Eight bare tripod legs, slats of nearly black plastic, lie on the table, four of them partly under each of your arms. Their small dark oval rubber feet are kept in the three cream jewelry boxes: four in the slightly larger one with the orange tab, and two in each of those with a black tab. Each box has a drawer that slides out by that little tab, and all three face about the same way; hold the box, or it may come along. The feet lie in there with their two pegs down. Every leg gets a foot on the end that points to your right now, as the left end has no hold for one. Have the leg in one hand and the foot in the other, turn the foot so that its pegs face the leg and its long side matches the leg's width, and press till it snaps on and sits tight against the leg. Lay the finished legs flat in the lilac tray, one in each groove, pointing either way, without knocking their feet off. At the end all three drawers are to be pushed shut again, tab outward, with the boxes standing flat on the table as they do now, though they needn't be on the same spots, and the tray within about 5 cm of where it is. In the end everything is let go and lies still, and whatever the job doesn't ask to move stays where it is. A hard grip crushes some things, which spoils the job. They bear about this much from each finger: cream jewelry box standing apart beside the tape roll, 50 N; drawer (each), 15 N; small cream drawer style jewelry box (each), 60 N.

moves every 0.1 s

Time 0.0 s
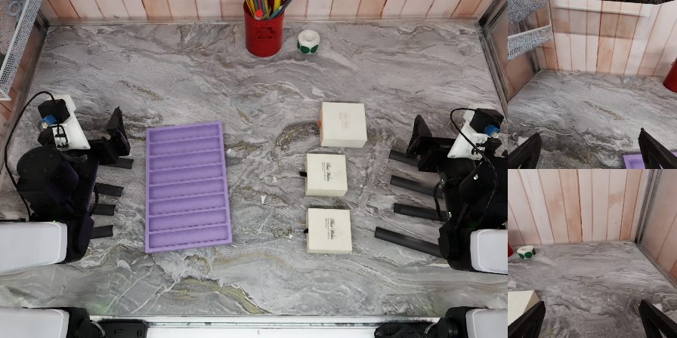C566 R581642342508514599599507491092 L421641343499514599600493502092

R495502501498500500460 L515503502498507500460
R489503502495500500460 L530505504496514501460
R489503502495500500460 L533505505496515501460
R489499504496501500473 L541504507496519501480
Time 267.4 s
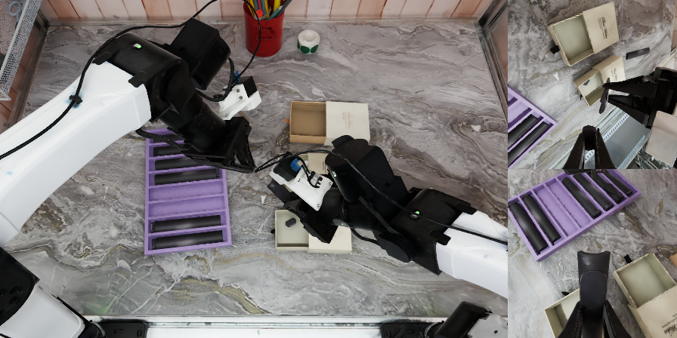C566 R506652298440573532552505585020 L496634308558580484574440468011

R483481502506490509490 L504485494501499493491
R486482503505493508490 L506487494502500494491
R488482504505495508490 L506487494502500495491
R488482505505496508490 L507485494503500494491
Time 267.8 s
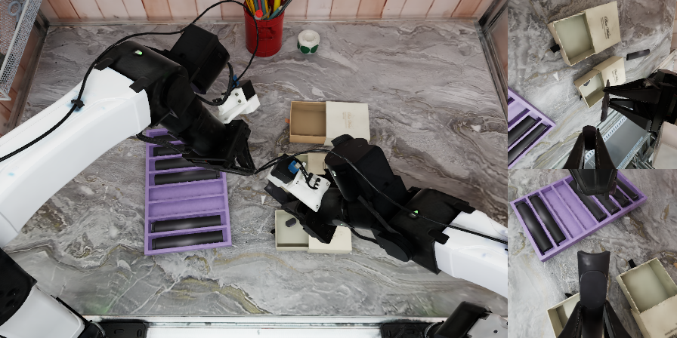C566 R505652297438573530549505587020 L496636308559580484574440470011

R489482505505496508490 L507486494503500494491
R490484504504497507490 L507485493503501495491
R493487503503498505490 L506483495503501495491
R495490502502499503490 L505481496503502495491
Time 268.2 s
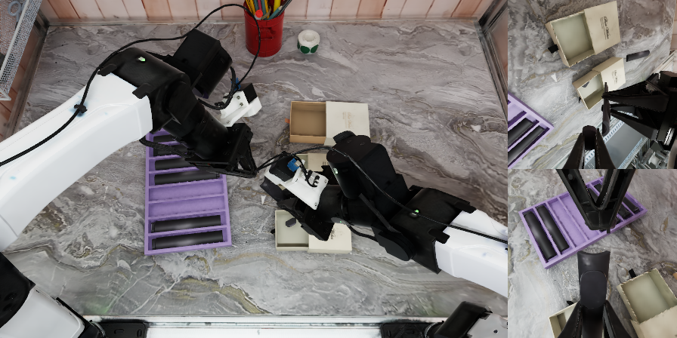C566 R503649298434568530546505589020 L497637307559579485574439471011

R497493502 L504481496503501495491
R499494502 L503481495503502495491
R499495502 L503481495503502495491
R500497501 L503483495502502496491
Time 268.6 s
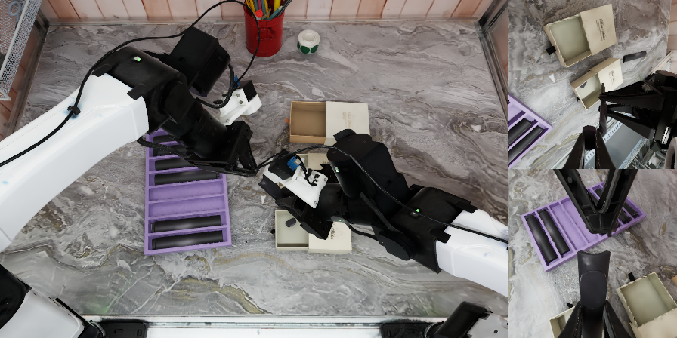C566 R502647298433567531545504589020 L498634307561578486572438469011

R500498501 L503488496501501497491
L502494498
L501497500
L500498501
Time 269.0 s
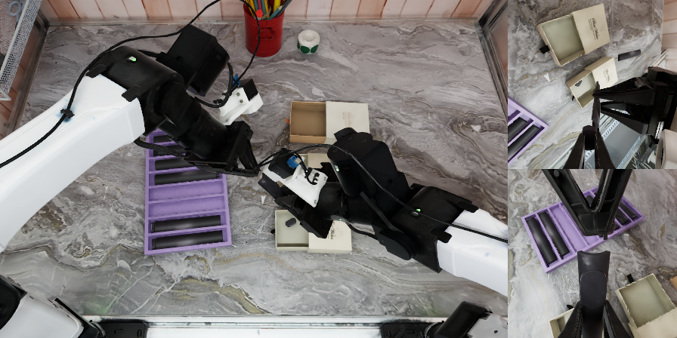C566 R502647298432567531545504589020 L498632306562577486571437469011

R501502499 L500498501
R501502499
R501501500
R501502499
R501502499
R501501500
R501502500
R501501500
R501501500
hold
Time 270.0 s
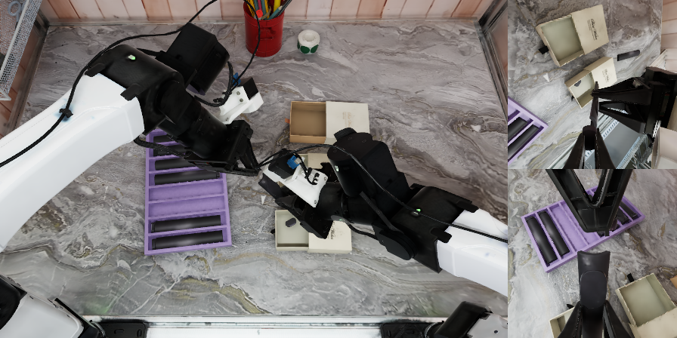C566 R502647298432567531545504589020 L498632306562577486571437469011

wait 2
L500501499
L500501497
L501502497
L501503497
L501503497
L501503497
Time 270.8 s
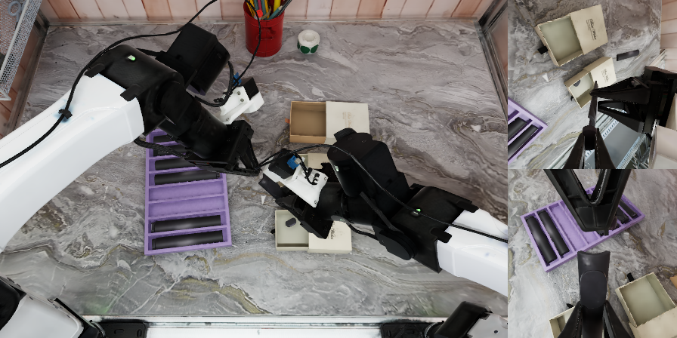C566 R502647298433567531545504589020 L499632306563577486571437468010

L500503498
L500504498
L499504498
L499504498
L500502499
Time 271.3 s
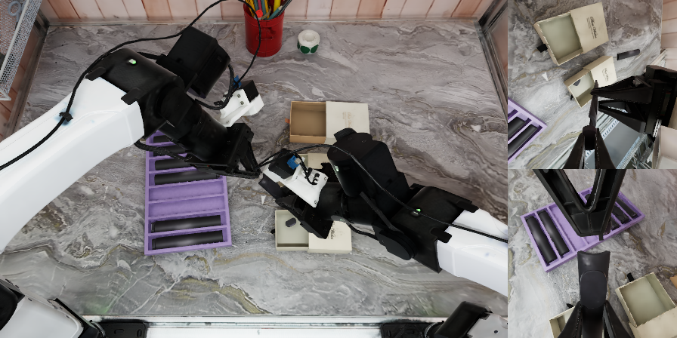C566 R502647298433567531545504589020 L499632305563577486571437469010

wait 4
L500501501
L501501501
L501502500
L502503500
L502504500
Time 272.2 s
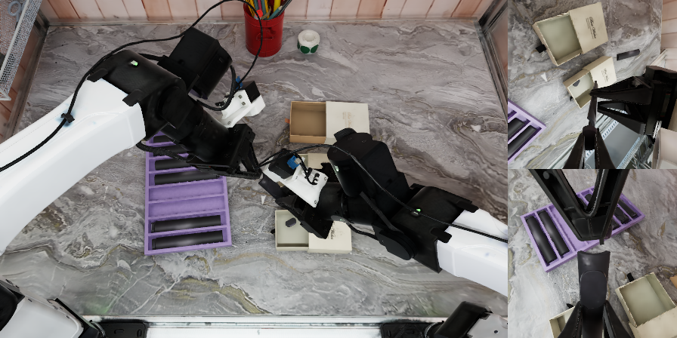C566 R502647298433567531545504589020 L499633305563577486571437469010

L502504500
L502505500
L502505500
L502504500
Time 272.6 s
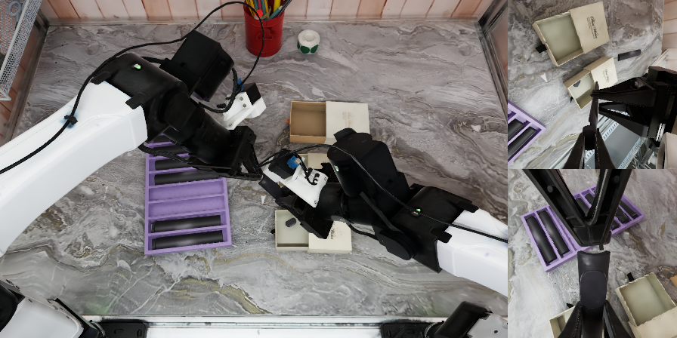C566 R502647298433567531545504589020 L499634305562577486571437469010

L502502500
L501502500
L501502500
hold
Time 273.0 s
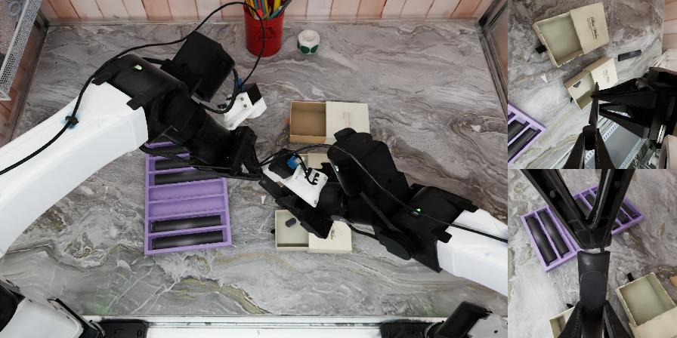C566 R502647298433567531545504589020 L500634305562577487571437468010

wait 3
L502503499
L503505498
L504508497
L505509497
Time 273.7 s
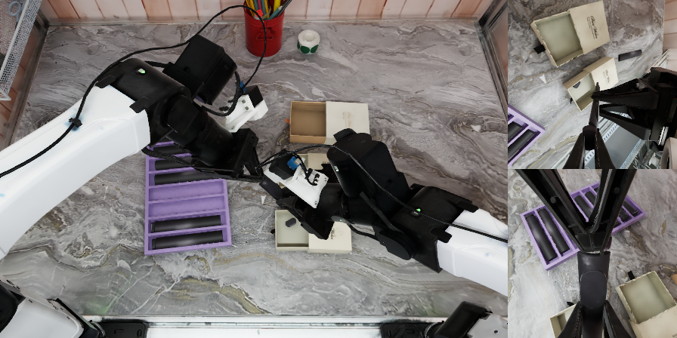C566 R502648298433568531545505589020 L500635305563577486571437468010

R499498501 L505508497
R499498501 L505508498
R498497501 L504506498
R497496502502499502490 L503505498
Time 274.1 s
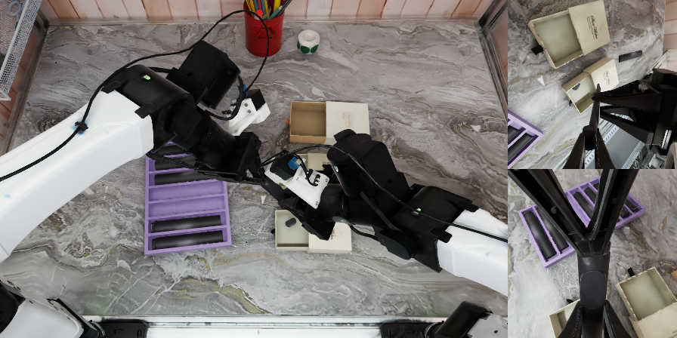C566 R503649298435569530546505589020 L501637305563577487571436469010

R496495502502499503490 L501501499
R496495501502499503490 L499499500
R495495501502499503490 L497497500
R496496501502499503490 L496494501
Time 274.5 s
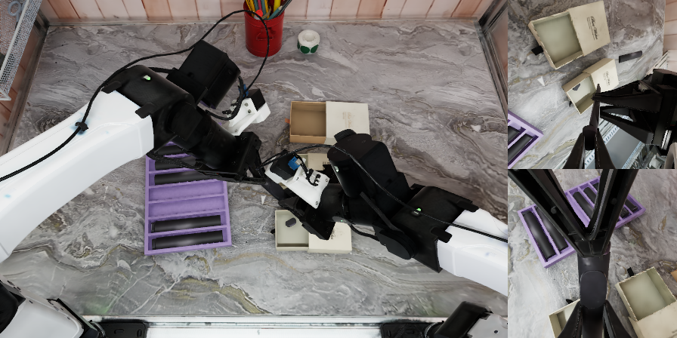C566 R503648298435569531546505589020 L501637305563577487571437469010

R496495501502499503490 L496494501
R497496501 L496495501
R498497500 L497497500
R499498499 L498498500
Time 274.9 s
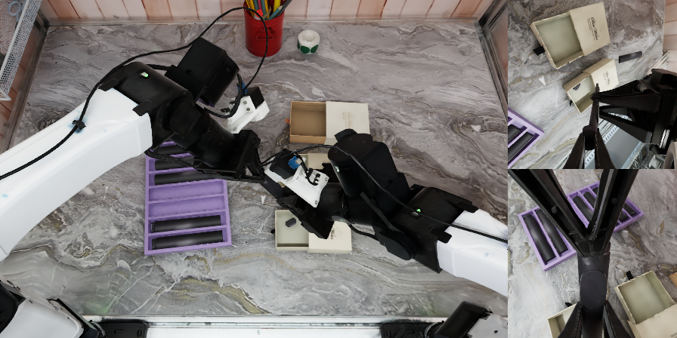C566 R503648298433568532546504589020 L501636305563577487571437469010

R499498499 L498498500
R499498499 L498498500
L498499500
hold
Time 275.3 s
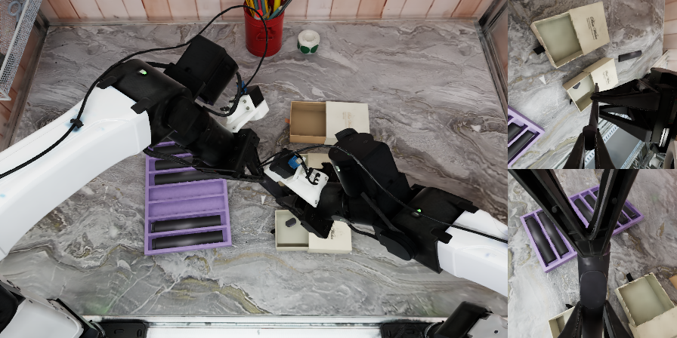C566 R502647298432567532546504589020 L501635305562577487571437468010

hold
hold
hold
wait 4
R501502500
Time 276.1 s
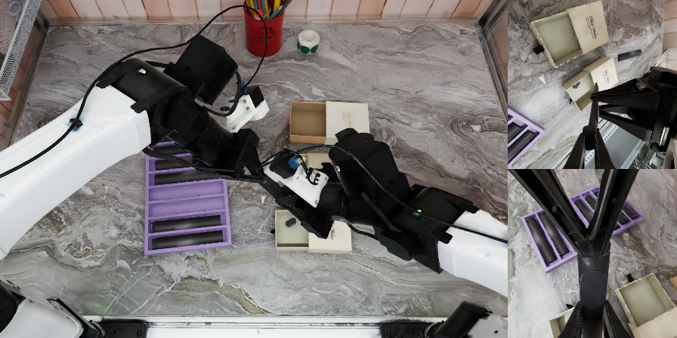C566 R502647298432566531545504589020 L501635305563577486571437468010

hold
hold
hold
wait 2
L500500500500500500523
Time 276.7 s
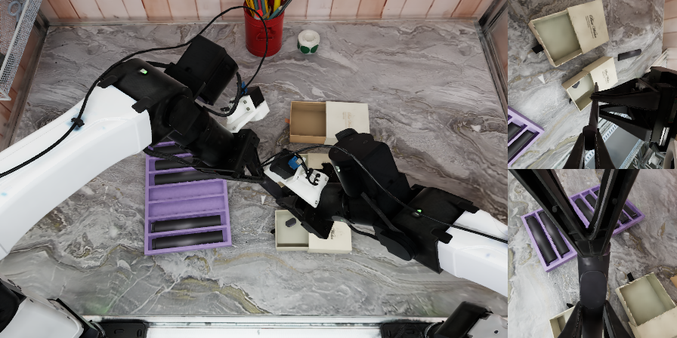C566 R502647298432567531545504589020 L501635305563577486570437468012

L500500500500500500523
L500500501500500500518
R503505498498500497490 L500497501
R504508496497500496490 L500495501
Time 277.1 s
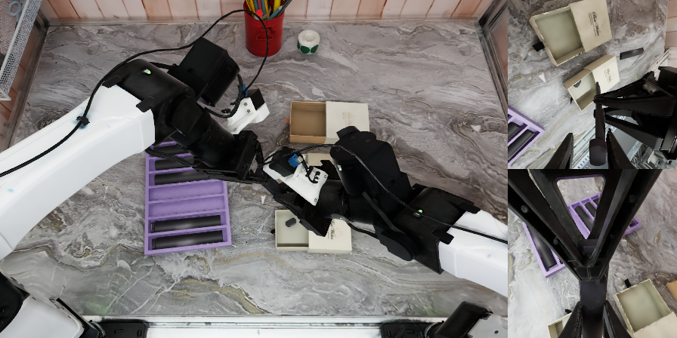C566 R501645299430564533545503589020 L501637304562577484571437469032

R504508496497501496490 L501495501
R504508497497501497490 L500495501
R504506498497501497490 L500495501
R504506499498501498490 L496490503
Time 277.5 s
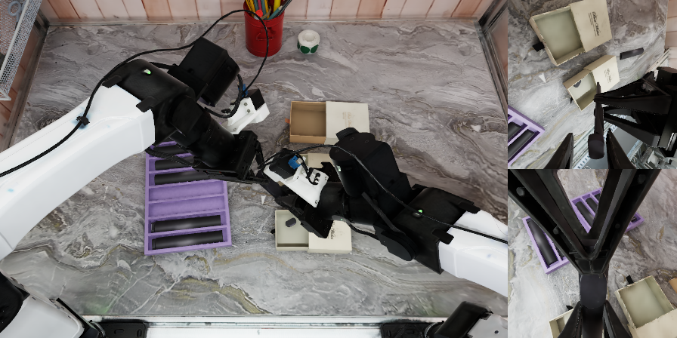C566 R502646298432566531544504589020 L501636304562577484571437469032

R504506499 L492485504
R504506499 L485476508
R505508498 L478470510
R497508499498498496490 L468479506502503502500
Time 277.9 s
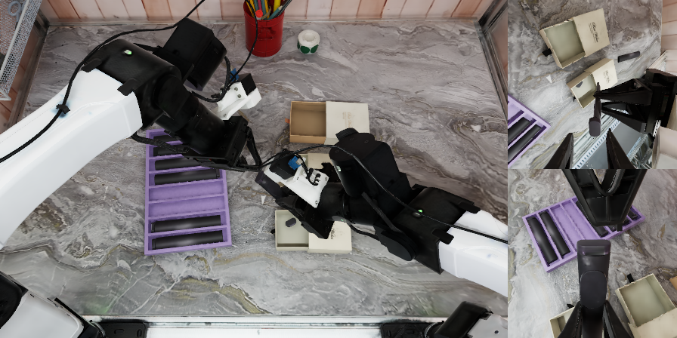C566 R502647298432566531544504589020 L496630308562577487571437468032

R488508499497495493490 L459493500503507506500
R484507499497494492490 L461504494502508508500
R479506499497492491490 L458508494504510509500
R480508498497492489490 L456510495507510510500
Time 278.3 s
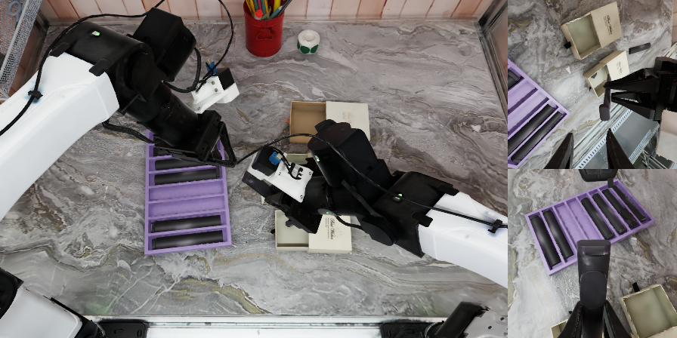C566 R497647299434571525539504592020 L486630310557581486572442462032

R478510499496492488490 L451512496508511511500
R479513498497491487490 L449515494508511512500
R481514497497491486490 L449516494508512512500
R483516496497491486490 L449517494508513512500
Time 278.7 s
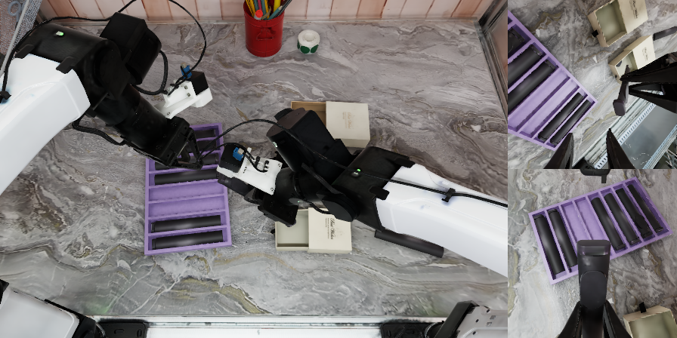C566 R488648299440578517531503595020 L472634310549586488572452450032

R483517496497491486490 L449517495509513512500
R483518496497491485490 L449517495509513512500
R483519496497491485490 L450517495509513512500
R483519496497491485490 L450516497510513512500
